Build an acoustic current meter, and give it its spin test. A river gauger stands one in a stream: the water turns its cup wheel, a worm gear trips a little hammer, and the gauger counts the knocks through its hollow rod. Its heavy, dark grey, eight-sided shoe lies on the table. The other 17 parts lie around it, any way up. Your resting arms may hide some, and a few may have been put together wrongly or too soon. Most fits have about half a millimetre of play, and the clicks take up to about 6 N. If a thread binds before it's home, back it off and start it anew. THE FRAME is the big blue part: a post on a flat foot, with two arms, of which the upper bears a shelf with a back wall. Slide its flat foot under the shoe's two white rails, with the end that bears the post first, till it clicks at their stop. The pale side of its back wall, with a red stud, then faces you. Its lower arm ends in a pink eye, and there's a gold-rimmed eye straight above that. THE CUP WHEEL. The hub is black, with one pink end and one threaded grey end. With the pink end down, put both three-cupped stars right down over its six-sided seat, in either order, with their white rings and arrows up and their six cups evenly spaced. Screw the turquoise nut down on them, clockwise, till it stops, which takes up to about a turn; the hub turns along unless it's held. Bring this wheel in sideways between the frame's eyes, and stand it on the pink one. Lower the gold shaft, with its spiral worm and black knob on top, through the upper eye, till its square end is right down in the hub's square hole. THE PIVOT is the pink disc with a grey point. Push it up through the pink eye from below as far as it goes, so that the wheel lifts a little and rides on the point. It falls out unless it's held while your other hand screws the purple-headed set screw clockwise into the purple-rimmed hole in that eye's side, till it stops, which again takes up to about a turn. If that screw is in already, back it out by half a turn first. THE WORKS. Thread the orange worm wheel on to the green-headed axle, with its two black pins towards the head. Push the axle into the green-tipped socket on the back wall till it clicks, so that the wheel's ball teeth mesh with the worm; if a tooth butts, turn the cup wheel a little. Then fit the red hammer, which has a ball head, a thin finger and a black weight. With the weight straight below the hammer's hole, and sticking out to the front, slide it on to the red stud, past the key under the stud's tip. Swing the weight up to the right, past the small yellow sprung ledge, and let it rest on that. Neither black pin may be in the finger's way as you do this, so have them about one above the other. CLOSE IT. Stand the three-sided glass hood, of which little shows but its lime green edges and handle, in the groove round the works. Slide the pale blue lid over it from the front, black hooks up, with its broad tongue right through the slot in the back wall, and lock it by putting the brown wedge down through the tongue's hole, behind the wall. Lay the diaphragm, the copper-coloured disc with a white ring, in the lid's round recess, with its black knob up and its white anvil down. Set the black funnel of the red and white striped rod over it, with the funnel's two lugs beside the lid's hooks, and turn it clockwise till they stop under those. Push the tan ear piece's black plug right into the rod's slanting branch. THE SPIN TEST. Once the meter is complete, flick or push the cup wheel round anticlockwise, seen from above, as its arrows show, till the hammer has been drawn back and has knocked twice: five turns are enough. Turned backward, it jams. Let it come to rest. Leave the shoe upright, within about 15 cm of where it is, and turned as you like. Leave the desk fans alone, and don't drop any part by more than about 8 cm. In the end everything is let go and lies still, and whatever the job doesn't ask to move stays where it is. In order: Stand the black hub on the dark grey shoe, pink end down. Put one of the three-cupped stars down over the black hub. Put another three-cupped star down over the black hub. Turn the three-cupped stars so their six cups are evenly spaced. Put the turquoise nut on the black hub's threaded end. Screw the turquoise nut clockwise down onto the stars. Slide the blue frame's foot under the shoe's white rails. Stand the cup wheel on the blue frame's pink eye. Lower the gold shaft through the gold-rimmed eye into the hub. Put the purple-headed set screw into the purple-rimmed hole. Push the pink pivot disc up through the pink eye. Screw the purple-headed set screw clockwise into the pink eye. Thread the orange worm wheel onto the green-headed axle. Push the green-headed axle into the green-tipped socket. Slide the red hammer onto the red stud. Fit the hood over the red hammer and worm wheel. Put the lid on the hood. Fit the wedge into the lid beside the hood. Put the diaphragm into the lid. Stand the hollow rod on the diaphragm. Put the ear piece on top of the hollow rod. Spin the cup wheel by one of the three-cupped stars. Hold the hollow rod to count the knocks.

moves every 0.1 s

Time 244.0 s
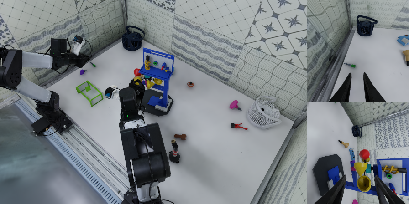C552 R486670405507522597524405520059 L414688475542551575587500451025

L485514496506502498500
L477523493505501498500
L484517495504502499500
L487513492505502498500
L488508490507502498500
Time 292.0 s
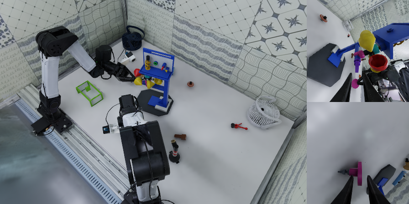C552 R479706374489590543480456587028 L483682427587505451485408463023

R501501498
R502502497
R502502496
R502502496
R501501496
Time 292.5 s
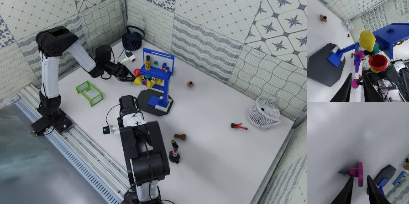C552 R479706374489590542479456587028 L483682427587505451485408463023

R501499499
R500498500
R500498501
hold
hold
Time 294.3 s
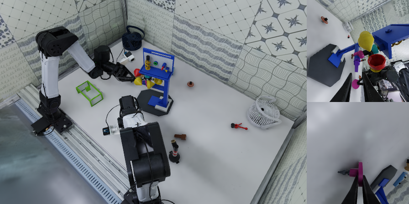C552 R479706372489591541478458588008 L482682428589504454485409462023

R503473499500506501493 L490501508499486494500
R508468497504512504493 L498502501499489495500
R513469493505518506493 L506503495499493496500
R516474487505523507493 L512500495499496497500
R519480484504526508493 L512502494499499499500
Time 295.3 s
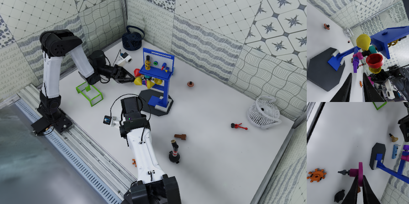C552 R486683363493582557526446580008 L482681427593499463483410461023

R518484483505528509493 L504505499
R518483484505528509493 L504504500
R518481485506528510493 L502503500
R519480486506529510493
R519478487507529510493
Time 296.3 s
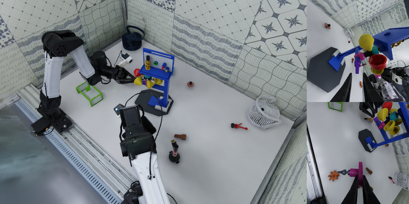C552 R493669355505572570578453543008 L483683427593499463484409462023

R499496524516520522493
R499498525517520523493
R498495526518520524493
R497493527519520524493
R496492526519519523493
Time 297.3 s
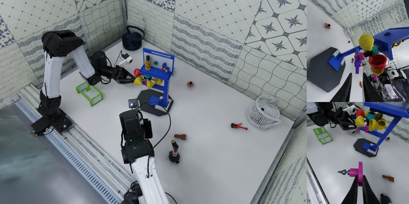C552 R490674365503556583599489504008 L483683427593499463484409462023

R501497514511512512493
R501495513510510510493
R502493511509508507493
R503491510508507505493
R504491508507506503493
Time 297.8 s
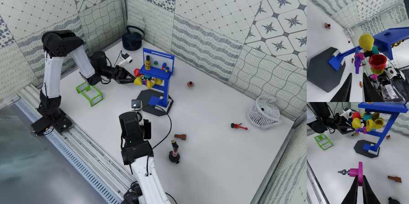C552 R489675367504553585600498497008 L483683427593499463484409462023

R504493507506505502493
R504494507506505501493
R503494506505504501493
R502495504504503501493
R501496503503501501493
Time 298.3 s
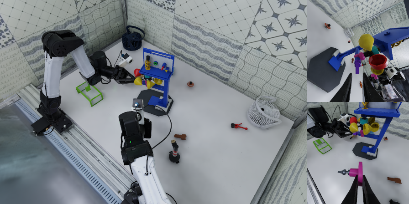C552 R490673369507549587600499493008 L483683427593499463484409462023

R500498501
hold
hold
hold
R499499504503504506493
R499499508507508512493
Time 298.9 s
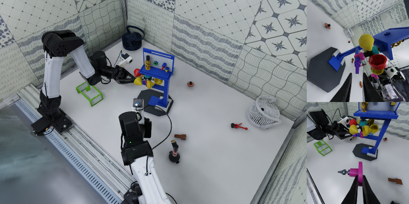C552 R490673369507547588600502491008 L483683427593499463484409462023

R498500512510512517493
R497501514512514520493
R497498516513516522493
R498495517515517523493
R498493518516517524493
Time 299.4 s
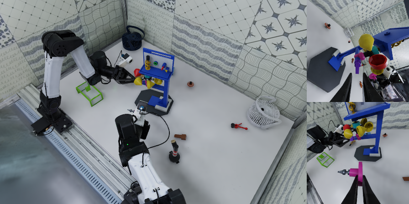C552 R489676374512540591594525477008 L483683427593499463484409462023

R499494517516517525493
R499494516516517525493
R499494516517518525493
R498493516517517525493
R499492516517517525493
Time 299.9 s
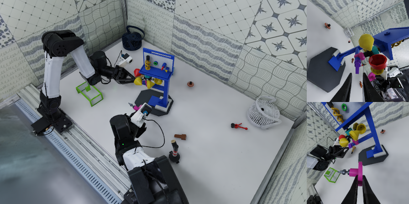C552 R487678380520531593577553466008 L483683427593499463484409462023

R500491516517517525493
R500492515516517524493
R498493516516516524493
R497492517516516523493
R497492517516516523493
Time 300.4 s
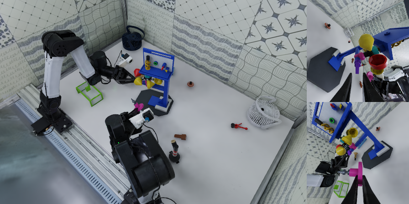C552 R487680384531524592553576463008 L483683427593499463484409462023

R498494516515516523493
R498497516514516523493
R498500515513516522493
R497504514511516521493
R498506513510516520493
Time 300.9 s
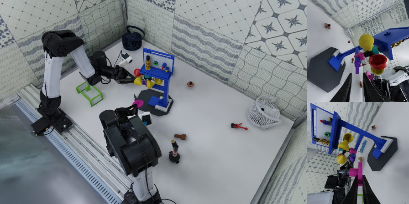C552 R486680390542519589523592469008 L483683427593499463484409462023

R500507516511515520493
R503509518512514520493
R505520523511510517493
R506525527510508515493
R506527529509506512493
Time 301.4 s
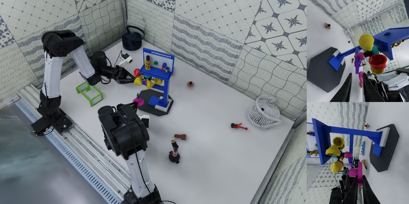C552 R486687397550518585499598480008 L483683427593499463484409462023

R503519524508503510493
R502513522506501507493
R503510520504500505493
R504511520502500503493
R503513517
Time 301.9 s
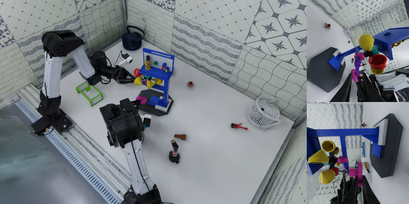C552 R489691404552515584489599489008 L483683427593499463484409462023

R502513514499499501493
R501512512
R501511511
R502511511
R504511510496499498493
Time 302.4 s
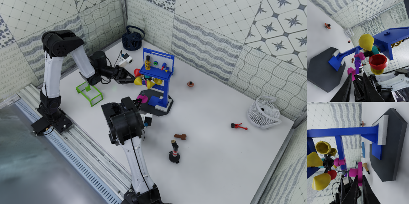C552 R490693407552515584488599490008 L483683427593499463484409462023

R504511510496500497493
R502510508496499497493
R500511506495499497493
R500510504495498497493
R500509504495498497493
R500509504495499497493
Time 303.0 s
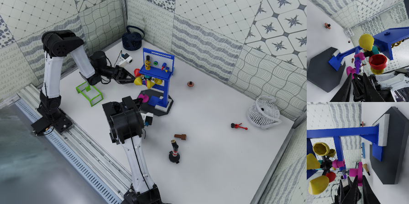C552 R491694408553515584487599491008 L483683427593499463484409462023

R500509504495499497493
R500509504496499497493
R500508502496499497493
R500505500497499498493
hold
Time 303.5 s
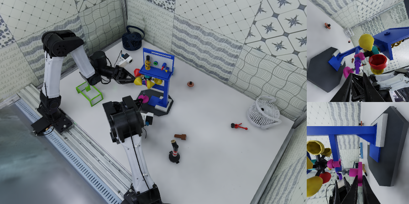C552 R491696409552517584490599486008 L483683427593499463484409462023

hold
hold
hold
R500498500
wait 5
R501500502500500500493
R502502504499500499493
R504502508498501499493
R506502511
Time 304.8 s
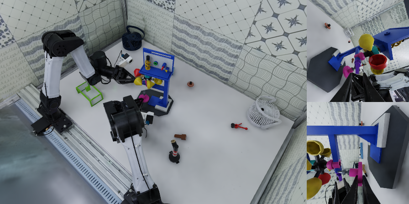C552 R492695411553517583490599486008 L483683427593499463484409462023

R507504513
R507507512497501499493
R504509509496500498493
R503510507496500498493
R503510506496500498493
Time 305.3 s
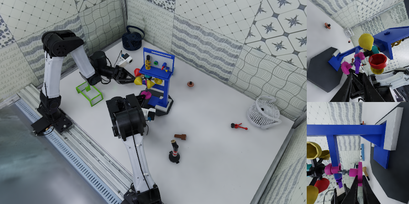C552 R494695415554517582490599486008 L483683427593499463484409462023

R504509508497500499493
R503507507
R502506506
R501505505499500499493
R501506504
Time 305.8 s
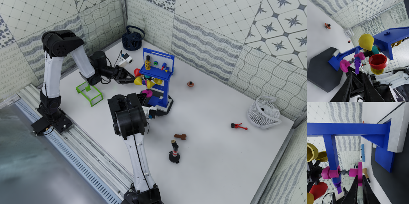C552 R495695417555517582490599487008 L483683427593499463484409462023

R501507503
R501507501
R500506501
R500505501
R500505501
R500504501
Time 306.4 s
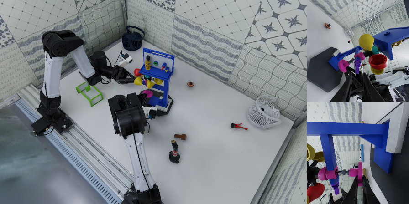C552 R496696417555517582491598485008 L483683427593499463484409462023

R500502501
hold
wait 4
R501497500501501500493
R503493500503503499493
R503490501504503498493
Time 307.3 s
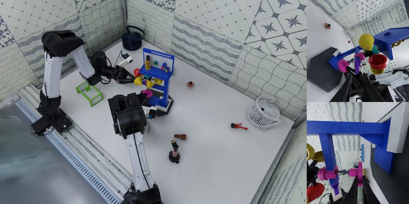C552 R495695418555516582491599487008 L483683427593499463484409462023

R503489501505504497493
R504489500505504496493
R505490500506504496493
R505491499505503496493
R505493499505503497493
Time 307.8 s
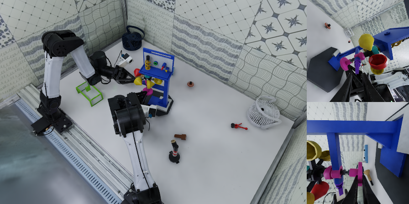C552 R496693419557509582495600493008 L483683427593499463484409462023

R503494499503502498493
R502497499501501499493
R501498499
R501499499
R501499499
R501499499
R501499499
R501499499
R501499499
R501499499
hold
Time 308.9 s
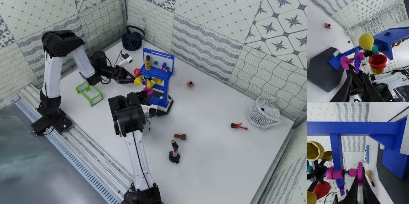C552 R496692419557507582496600494008 L483683427593499463484409462023

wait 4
R500498500
R501497500500500499493
R501496500501500498493
R501494500502501498493
R501493500503501498493
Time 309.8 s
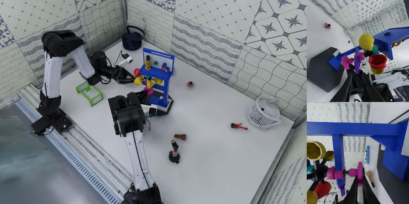C552 R497691419558506581498600494008 L483683427593499463484409462023

R501493500503501498493
R501493501504500499493
R500495501503500500493
R500497501
hold
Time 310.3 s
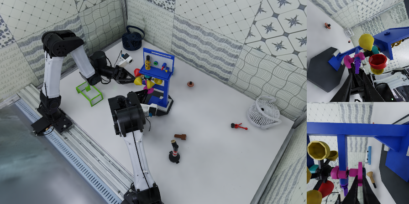C552 R497690419558504581499600495008 L483683427593499463484409462023

hold
hold
hold
hold
hold
R499499501
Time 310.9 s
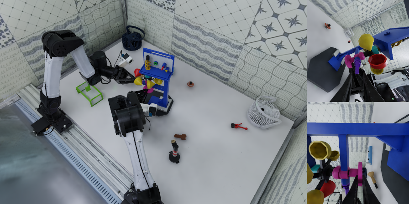C552 R497689419558503581499600497008 L483683427593499463484409462023

R499499501499498500493
R499498501500498500493
R500495501
R500496500
R500496500
R500496500
R500496500
R500496500
R500496500
R500496500
R500496500
R500496499
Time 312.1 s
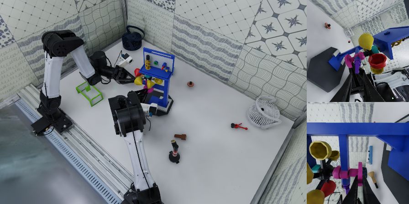C552 R497689419558503582499600497008 L483683427593499463484409462023

R500496499
R500497499
R500496500
R500497500
R500497500
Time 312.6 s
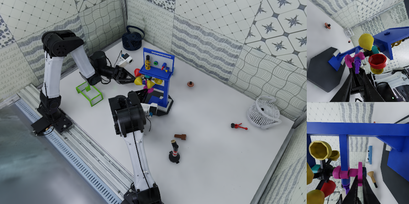C552 R497689419557504582499600496008 L483683427593499463484409462023

R500495500
R500493501
R500493501
R500493501
R500494500
R500494500
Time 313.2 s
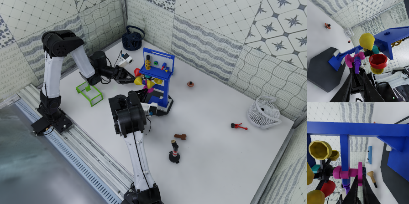C552 R497688419557504582500600495008 L483683427593499463484409462023

R500494500
R500494500
R499495500
R499495500
R499496501
R499496501
R499496501
R499496501
R499496501
R499496501
R499497501
R499497500
R500497501
R500497501
R500497501
R499497501 L502499499
R500497501 L505499498501501500500
R500497501 L506498498
R500497501 L507498499
R499497500 L507496502
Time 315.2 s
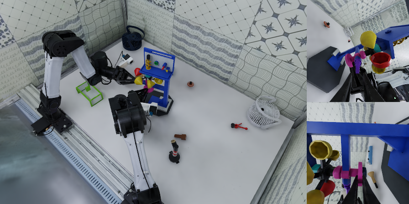C552 R497688419557504582499600495008 L484683426593500462484409462023

R499497500 L506496503
R500497500 L506497503
R501497501 L507498502500499500500
R500497501 L510498500
R500497501 L511499499
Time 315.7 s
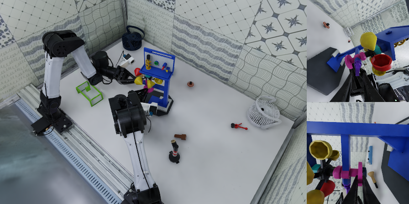C552 R497688419557504582499600495008 L486683426593500462484409462023

R499497500 L510499500
R500497500 L510500501
R500497500 L511501501
R500498500 L510500500
R500497501 L508499500
